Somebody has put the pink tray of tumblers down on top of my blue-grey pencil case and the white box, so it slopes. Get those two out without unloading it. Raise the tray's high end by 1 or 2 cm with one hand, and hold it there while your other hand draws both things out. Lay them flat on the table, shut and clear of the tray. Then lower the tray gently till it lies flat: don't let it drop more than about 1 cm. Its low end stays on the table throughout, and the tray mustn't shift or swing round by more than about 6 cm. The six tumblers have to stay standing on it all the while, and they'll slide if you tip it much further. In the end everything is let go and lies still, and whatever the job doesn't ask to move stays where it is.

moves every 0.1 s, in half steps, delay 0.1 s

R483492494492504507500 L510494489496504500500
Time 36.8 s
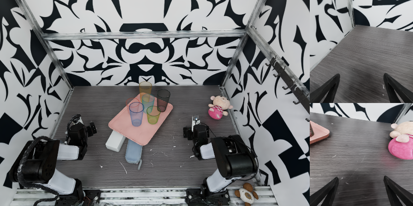C551 R561710374511551585599485497090 L395703375468542585594503534090

R467484486482506514500 L519488478489510499500
R441466480473512525487 L538474458483520498500
R424452477464520534487 L553466445474528499500
R420460464451524537484 L565476429465534499500
R425480444440528538491 L568492419453538500500
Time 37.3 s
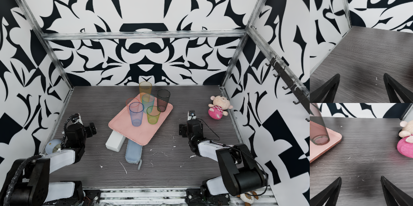C551 R549702374504560580600498497076 L399696370475545585596503527090

R431494431433530537487 L571500421448538502500
R430496424432530536492 L572494424450540503500
R422494427433530537488 L578498425450540503500
R417498429433528537492 L579504423451538501500
R411502426433526537489 L585512430453538502500
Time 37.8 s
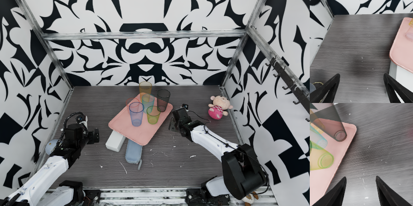C551 R531695368494582557596519482056 L413692357494565576600506503090

R408498427433526537493 L587514435455536501500
R402496431435526538491 L588520447460534501500
R399494434437524539494 L587526457462530500500
R406496437442522537493 L576524467470524499500
R415496441447520532495 L565516476475518497500
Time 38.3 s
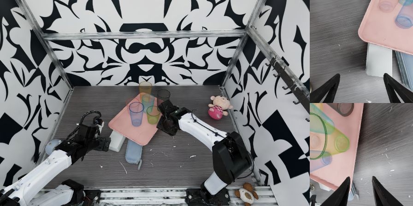C551 R511693360477593528586533461042 L431697347510583555597505476090

R435496451457516526500 L549504486484512497500
R449494462466512519500 L539496492489508495500
R471494473477508511500 L523492498494504495500
R483494481484504506500 L513488500
R492496485490502502500 L510486503
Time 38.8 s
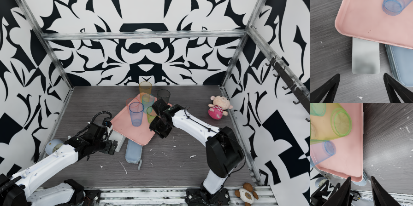C551 R500692354466593512577535447038 L439700344515588545595501468090

R494498488491500500500 L507486503
R496498489494500499500 L507486503
R496498489494498499500 L507486503
R497498492 L507488503
R498500495 L504494502
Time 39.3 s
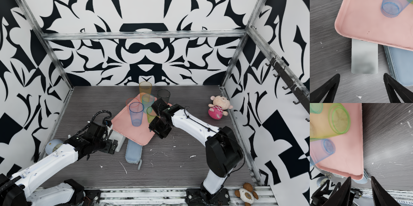C551 R500692353465593510576534445038 L439699344516588545595500468090

hold
hold
hold
hold
hold
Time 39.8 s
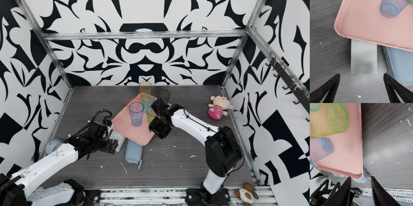C551 R500692353465593508577533445038 L440699344516588545595499468090

R489520495 L508512506
R481540489501498503500 L515526510500502500500
R474560490501498503494 L515532514
R476574495499500502494 L512530517
R478566505502502501493 L507534517
R480554510504502502495 L507544517
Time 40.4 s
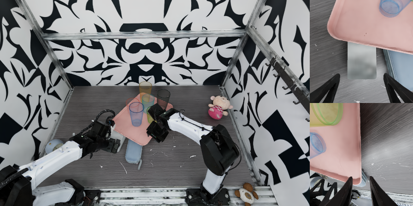C551 R496700350465594506578532446032 L442702346516588544594499467090

R488530512505502503500 L506560520
R495518511505504503500 L506568525
R502510505504504502494 L506558525
R506510501502504501494 L505546522
R507510499501502498489 L501526516507500499500
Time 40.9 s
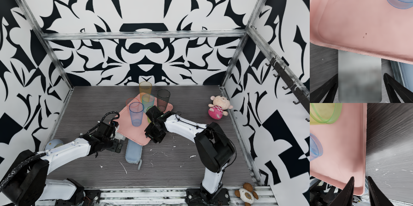C551 R493704352464593508577535447025 L444712350516589542594499466090

R507510499501502498491 L497516507
R506506501501502498490 L493512501
R504504500501502498494 L491514496
R504500502501502498493 L488516492
R504500502500502500495 L488516492
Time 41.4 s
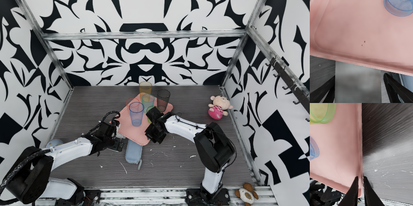C551 R494705351464593507577534446007 L446713353517588545594499466090

R501496503 L488514492
R500494504 L492506498
R500488504499500502500 L495502502
R500484504496500503504 L495502502
R500478504496500505500 L496502500500500500494
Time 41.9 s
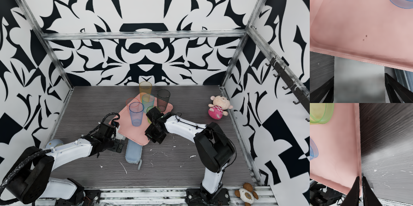C551 R494706351464593507577534446004 L445714352516588545594499466090

R500474504496500505500 L496502498500500500494
R499474506495500506500 L498500499500500500488
R497472507495500506500 L503498499500500500488
R494472508497500507500 L503498499500500500488
R492474507497500507500 L503498499500500500488
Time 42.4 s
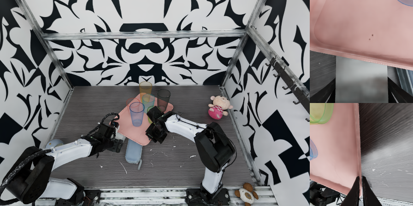C551 R495705351465594506578532446004 L444715352516588545594500466078

R492478507497500507500 L502498501500500500494
R490478506497500507500 L502498501500500500494
R489478508498502508500 L502498501500500500494
R490480506498502508500 L502498501500500500504
R490486506499500506500
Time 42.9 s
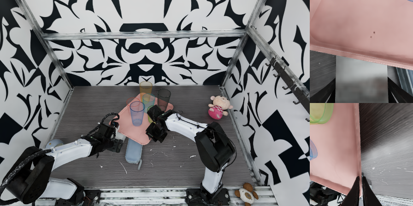C551 R495704351465594504578531445004 L444715352516588545594500467078

R490488506502500505500
R490492506
R491494505
R493494505
R491496505
R493496505
R493496505
R493496505
R493496505
R494496504
R496496505
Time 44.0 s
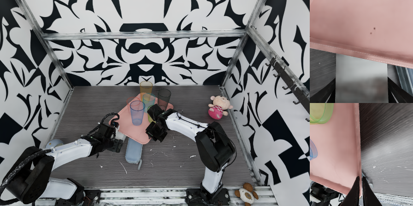C551 R495703351464593503577532445004 L444715352516588545594500467078

R496496505
R497496505
R496496503
R498498504
R498498504
R498498504
R498498504
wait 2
L475496488
L451492477
L415494455
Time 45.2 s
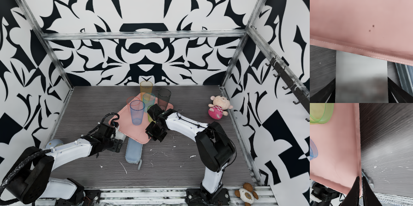C551 R494702351463593504576532444004 L443714352515588545594500467078

L392500433
L393512422496508500500
L407518422494514499500
L438522435492518498500
L462524444493520497500
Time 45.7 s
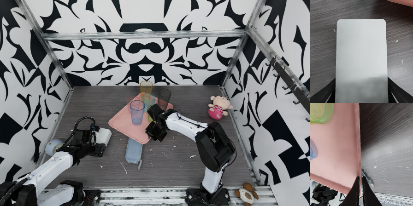C551 R494702351463593504576533444004 L419712344511587548597502475078

L493522459493520497500
L509518471495518496500
L516514481498514495500
L514512485498510495500
L512512484498508495500
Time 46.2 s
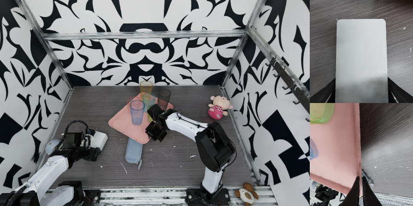C551 R494702352463593504576533444004 L415713340513588546595502470078

L511512486498508495500
L511510487500506496500
L507504495
hold
hold
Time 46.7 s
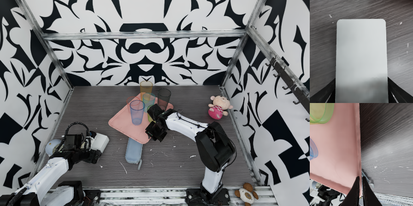C551 R494702352463593504576533444004 L417714337516588544594499467078

hold
hold
hold
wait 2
L499498502500500500514
L499498502500500500512
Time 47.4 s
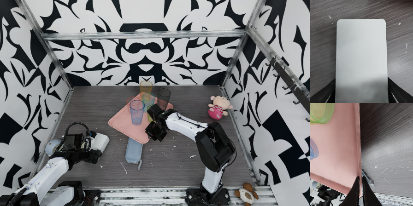C551 R494702352463593504576533444004 L417714338517588544594499466078

L497472496500500500509
L496446494
L495408491
L496384489
L528400474494496499500
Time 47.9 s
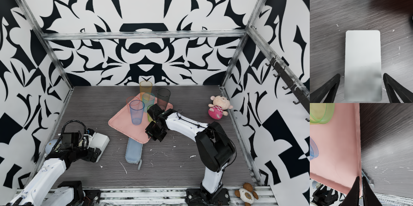C551 R494702352463593504576533445004 L416705339516586548594501467089

L558428457487492498500
L599472446483486498500
L608496450484472501500
L610504464489460504500
L604504481496448505500
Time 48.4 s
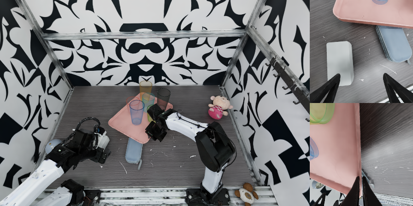C551 R494702352463593504577533445004 L437694331522587544591498458089

L604500497503442504500
L608494505512442499500
L604490510515448496500
L596486513517454493500
L568486515514462494500
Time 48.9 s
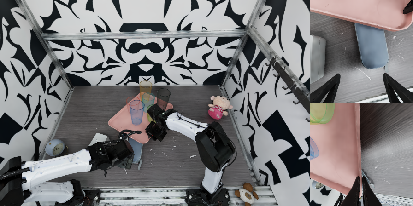C551 R494702352463593504577533445004 L462699325510590541597501474089

L546488511512470497500
L517488510511476501500
L502488510509484504500
L490490511508488506500
L489490510507492508500
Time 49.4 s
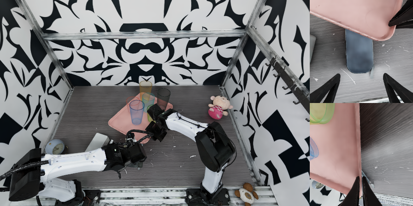C551 R494702352463593504577533445004 L472699325509589545599498486089

L489490510507492508500
L489490510507494508500
L490492506507496508500
L492496503504498506500
L493500501
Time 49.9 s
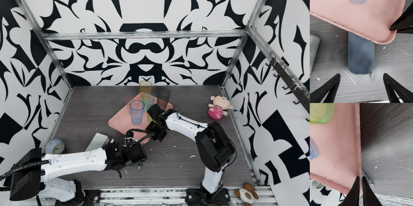C551 R494702352463593504577533445004 L471697327506588548599500489089

L496500500
hold
hold
hold
hold
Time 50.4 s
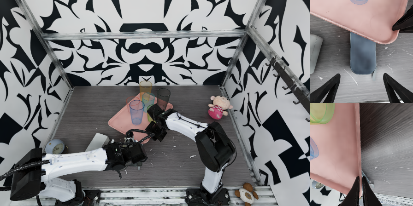C551 R494702352463593504577533445004 L470697327504588548599502489089

L506526512
L508552524
L510578536
L502594541
L504584538
L511568532500506496500
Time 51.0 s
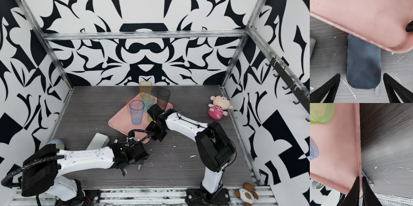C551 R494702352463593504577533445004 L470707332501587549600504492089

L514542518499508493500
L509526504498508495500
L504516497497506496500
L501516494496506498500
L495518491494506499500
